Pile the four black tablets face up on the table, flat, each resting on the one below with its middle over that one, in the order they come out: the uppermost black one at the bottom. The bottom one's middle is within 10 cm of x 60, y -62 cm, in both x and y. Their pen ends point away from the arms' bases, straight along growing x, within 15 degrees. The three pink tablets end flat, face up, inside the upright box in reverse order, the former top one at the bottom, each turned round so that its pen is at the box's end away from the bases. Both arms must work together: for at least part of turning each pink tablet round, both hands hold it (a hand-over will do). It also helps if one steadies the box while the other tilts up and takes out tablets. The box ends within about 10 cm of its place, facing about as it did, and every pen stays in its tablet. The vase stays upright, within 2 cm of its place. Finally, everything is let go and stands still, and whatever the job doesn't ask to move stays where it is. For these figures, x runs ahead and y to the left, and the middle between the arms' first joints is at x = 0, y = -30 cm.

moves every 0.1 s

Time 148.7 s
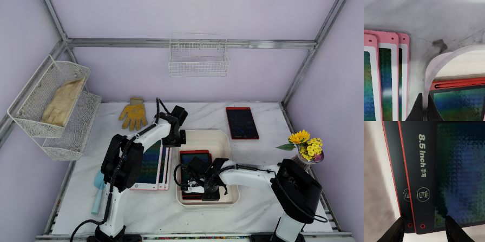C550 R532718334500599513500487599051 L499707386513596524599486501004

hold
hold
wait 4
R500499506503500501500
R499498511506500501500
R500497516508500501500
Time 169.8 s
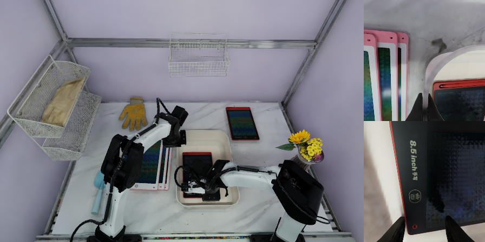C550 R532718336500599517500483599051 L499707386513596524599486501004

R497503544508500500500
R497505541507499499500
R498505533506499499500
R499505526505499499500
R499500526509499499500
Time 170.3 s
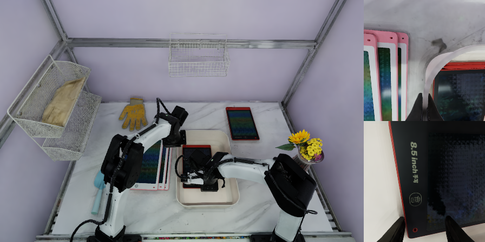C550 R532719345500598519500481598051 L499707386513596524599486501004

R499498532512499499500
R499497533514499499500
R499496533515500499500
R498483530520500500500
R498470528526501500500
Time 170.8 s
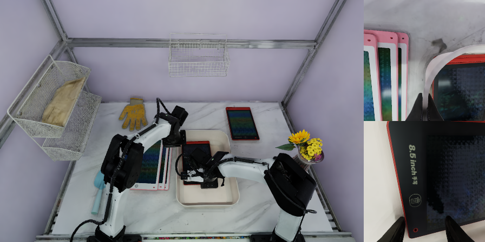C550 R532719349500597526498474596051 L499707386513596524599486501004

R498459528533501501500
R497448529537502502500
R495440532539502504500
R493436533540503506500
R493436532541503507495
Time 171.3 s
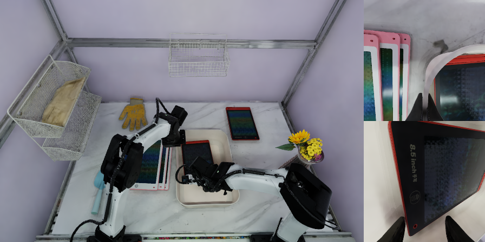C550 R533711350502586550492450586051 L498707386513596524599486502004

R493436529542504507495 L502500499
R493442528543505507486 L503500499
R492448527543505508488 L503501498
R493460526535505508473 L503501498
R493467524527504509479 L503501499
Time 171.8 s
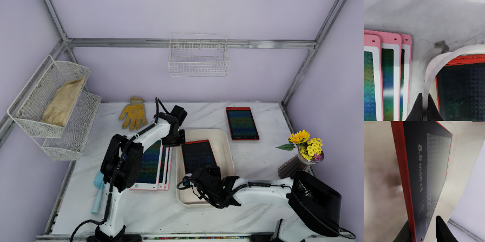C550 R534704353501563578490423563026 L498707386513596524599486503004

R491470520520504509475 L503501498
R491475515515504508485 L503501498
R494482510510503506491 L503501498
R496496504502499503500 L503501498
R500487500 L503501498
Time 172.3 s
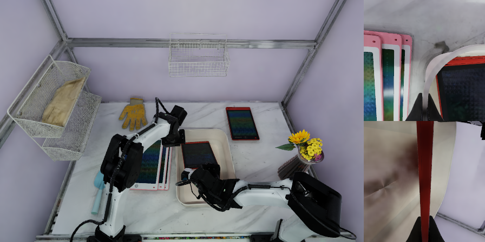C550 R532697357501549587497413549005 L498707387513596524599486503004

R504477497 L503501498
R504478497 L503501498
R502481499
R499484502502500503496 L498500501
R498485503503501504496 L496501502
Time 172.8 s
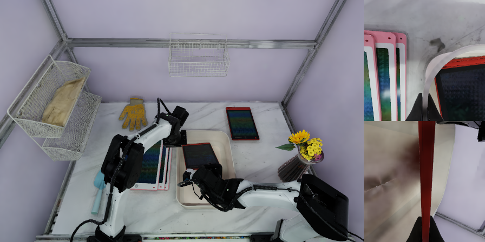C550 R534696356500550586495414550005 L500707386513596524599486499004

R498485503503501504496 L496501502
R498485503503501504496 L497500502
R497485503503501504496 L497501502
R497486504503501504496 L497500502
R496487504503501504496 L497501501
R496489504503501503496 L498501501
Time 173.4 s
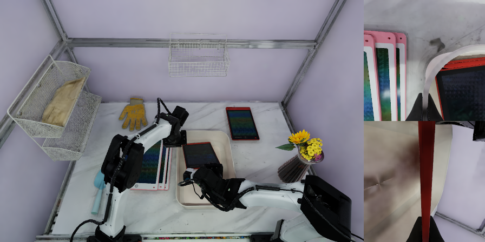C550 R534694356500550587496413550005 L500707386514596524599486499004

R497492503503501503496
R498495503
R499497502
R500497502
R500498501
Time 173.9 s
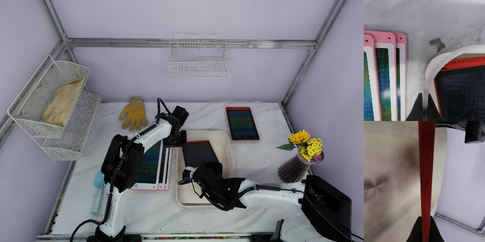C550 R533692356499549587498413549005 L500707386514596524599486499004

hold
hold
hold
hold
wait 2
R507483498
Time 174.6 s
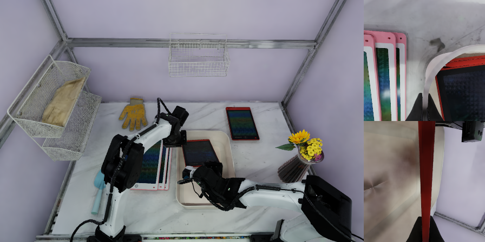C550 R533691357499548588499412548005 L500707386514596524599486499004

R513465496
R517449494
R519442494
R529462498497500496496
R538478505497501496496
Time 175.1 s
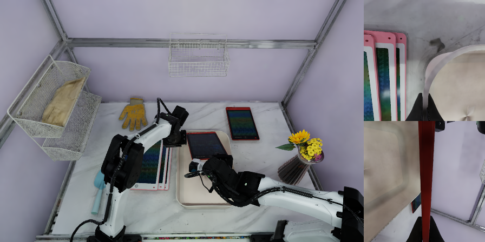C550 R541673356499545589502411545005 L500707386514596524599486499004

R540487508497500497496
R536503513495498495496
R531516517493496494496
R527523522492495494496
R518521528494494497496
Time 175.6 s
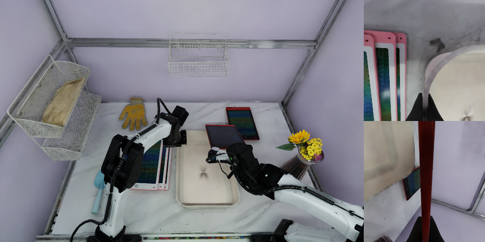C550 R559671364508547588502412547005 L500707386514596524599486499004

R510517532496493500496
R505516537497492501496
R497516526497492500496
R498516527497492501496
R500513529498492502496
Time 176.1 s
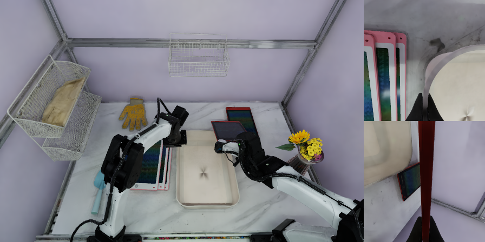C550 R566674374509550586501413550005 L500707386514596524599486500004

R506514537499493502496
R503510529499494502496
R500505530501492502496
R501502534502492503496
R507504541503492504496
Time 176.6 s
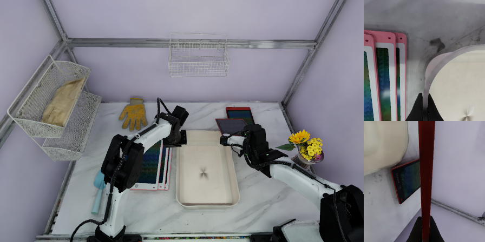C550 R574680386510552585501415552005 L500707386514596524599486500004

R504504531502493503496
R502506530502492503496
R502505533503492503496
R506508541503492503496
R505506531503493503496
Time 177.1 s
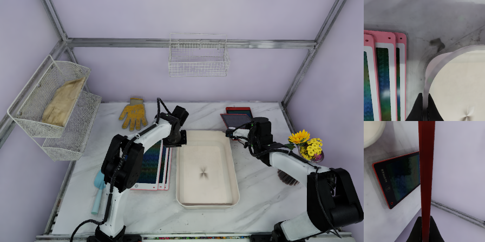C550 R581684396510552585501415552005 L500707386514596524599486500004

R505505530503492503496
R505505532503491503496
R509508540503491503496
R506508530503492503496
R506512527503492503496
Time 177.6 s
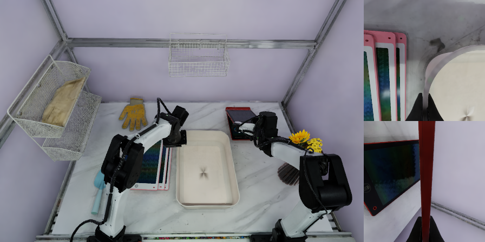C550 R591688408509551585501414551005 L500707386514596524599486500004

R506514528503491503496
R504514528503491503496
R501519521503492503509
R494520511503493502500
R488519506503492503520
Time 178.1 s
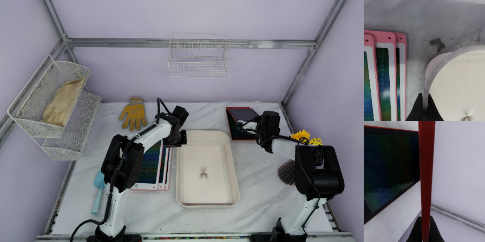C550 R596693415508549587501413549009 L500707386514596524599486500004

R488521501501493503520
R489532494499493502533
R489545489497494502521
R489550480496494502526
R490546474496494502515
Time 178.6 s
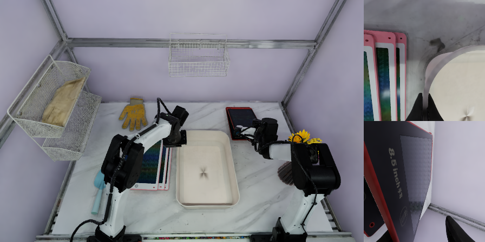C550 R596702411507547588501412547055 L500707386514596524599486500004

R490535475498494502509
R490525481499494502500
R487513479500494502500
R485505476499494502500
R485503478498494502500
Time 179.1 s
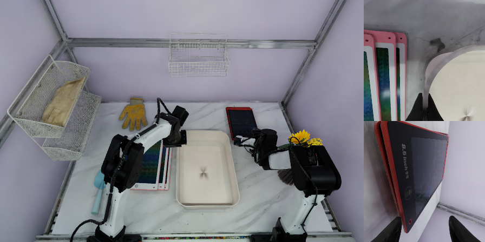C550 R595708403507548587500413548060 L500707386514596524599486500004

R477481482500494502500
R471470481499495502500
R474482481496495502500
R483502483493496502500
R494525486489498502500
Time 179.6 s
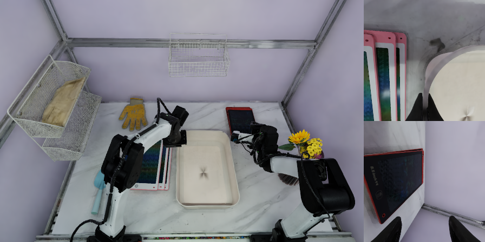C550 R587692401502539592499408539060 L500707386514596524599486500004

R497532488488498501500
R496528489490498502500
R495526490491497502500
R495524491492497502500
R496519494494498501500
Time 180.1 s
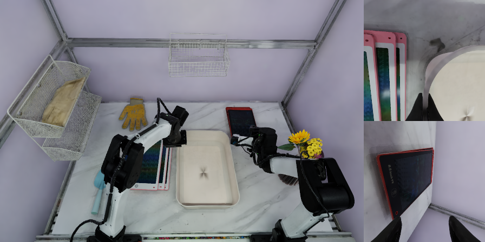C550 R588698398503547588499412547060 L500707386514596524599486500004

R496511497496498501500
R497503499
R498499500
R499497501
R499497501
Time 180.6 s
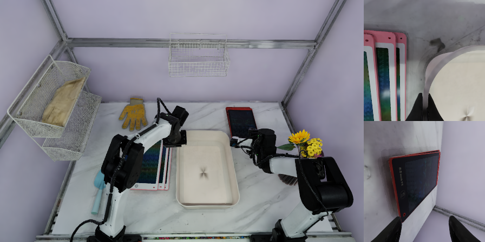C550 R587700397501549587500413550060 L500707386514596524599486500004

R500497501
R500497501
R501497501
R500497501
R500497501
R500497501
R501497501
R499495498498505505500 L500500500500500500524
R497493495494510511500 L500500500500500500524
R497490492492515515500 L501498500501500499518
R495485491491517517500 L505492503502500497500
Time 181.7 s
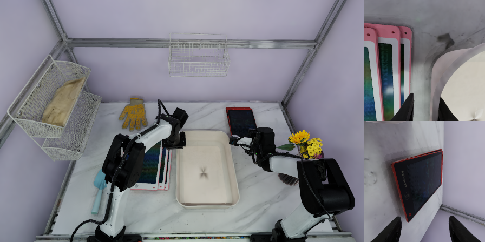C550 R586700396502554584509416554060 L498710384510597521599490501027

R497489489491517516495 L505475500503500496500
R499495487490516514495 L503460497503500496500
R500499486490515512500 L501446494503500496500
R501499489492512509500 L502445497504500495500
R499496490493512509500 L495441496506500494500
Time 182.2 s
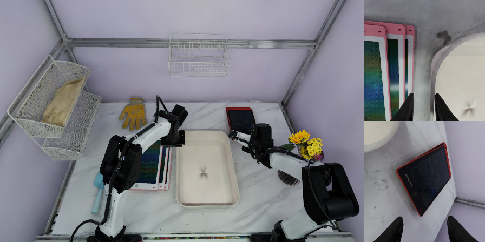C550 R584698392506564577534427559056 L497702383510597521600490501027

R498493490493514511500 L485445492505500495500
R496492491494513510500 L483454491504500496500
R497491490494513510500 L475470491505501496512
R497492489493513510500 L470487491505502496512
R497493488493513510500 L464498491506503496506
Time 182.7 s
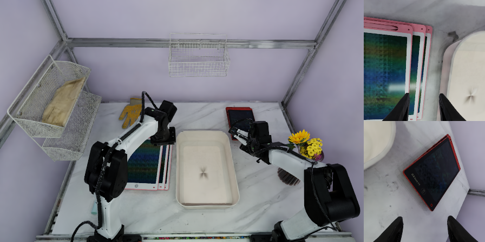C550 R582698389507571570549436559056 L487694379510597523599489504038

R498492491495510508500 L476494499507503495500
R498493490495511508495 L480491504511504494508
R497492490494511508495 L480490506513505493508
R495491490494512509500 L473493502513505493505
R497491492495510507500 L480490506512504494500
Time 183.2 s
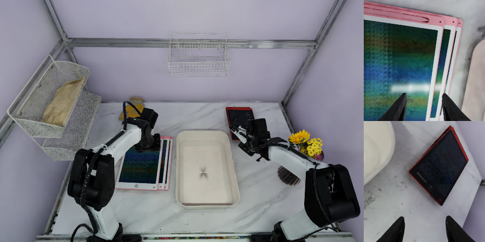C550 R580697386507577563565448556052 L469700375509596525599489505046

R497493490495510507500 L481490507513504494508
R497493488494511508500 L480492506514505494508
R494492487493512509500 L473496501513505494500
R495491490495509507500 L480491505512504495500
R495492490494509508500 L481490507514505495508
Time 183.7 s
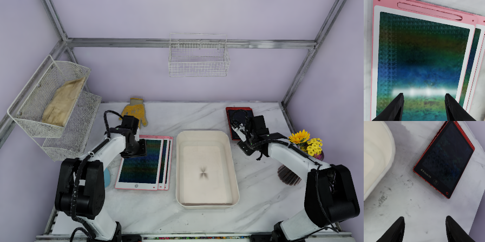C550 R579695383507582557576459551052 L456704373511595531599487507056

R495494488493510508500 L480492506515505495508
R493493487493511510500 L474496501515505495500
R493494489494509508500 L480493505514504496500
R493497488493509508495 L481492507515505496508
R492497487492510508495 L480492507517506496508
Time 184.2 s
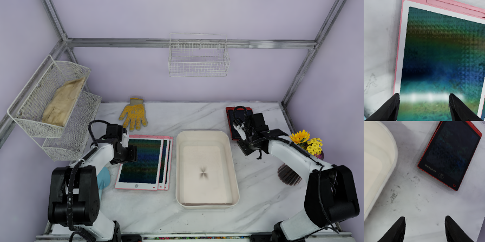C550 R577694380505586550585470543049 L444708369513592537598484507067

R490496487492511510500 L474495503517505496505
R492498489493509508500 L479492506515505498500
R490500486490511509500 L494486512514506498500
R487501484488514511500 L505482516513507499500
R483501482486516513500 L509482515511507498500
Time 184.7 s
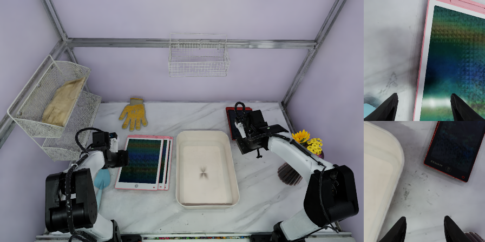C550 R574692377502590544592482534047 L435711367513589543598482507069

R482503480485518515500 L508483512510506498500
R482506478484518514495 L508484510509505498500
R484506479485516512495 L508484510508504498500
R485505482486514510500 L506487509507503499500
R490504487489510507500 L504492506505503499500
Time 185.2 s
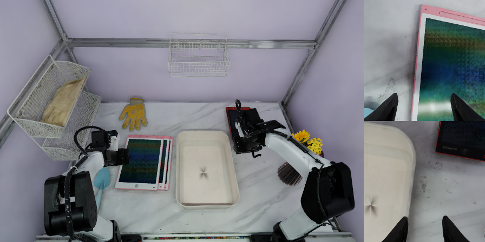C550 R567692372493594532599502515043 L436708369515586548598481503069

R492503489491508506500 L503496503502502499500
R492503489492507505500 L502499501
R491503489492507505500
R490502490492507505500
R490502490491507505500
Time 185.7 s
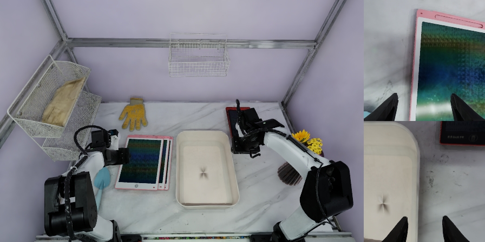C550 R564692370488596526599511504043 L437707370517585549598480500069

R493502492492505503500
R496502493494503502500
R498503494496501500500
R499503495496500500500
R499503495497499499500
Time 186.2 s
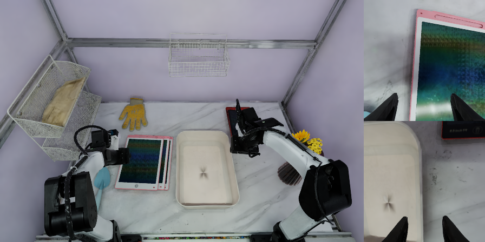C550 R563692369486596524599514499043 L437707370517585549598480500069

R499503495497499499500
R499502496
R500502498
hold
hold
